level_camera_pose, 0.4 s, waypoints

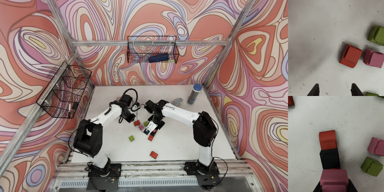R 69 792 359, -12 99 -10, -75 -2 66, 31. L -103 791 437, 19 96 21, 74 0 -67, 44. Camera 876, 0 77 64, 100 0 0
R517698340488599490425498566031 L474698359519596521574500433044

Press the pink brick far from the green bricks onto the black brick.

R517700338491599485416500555000 L474698359519596522574500433043
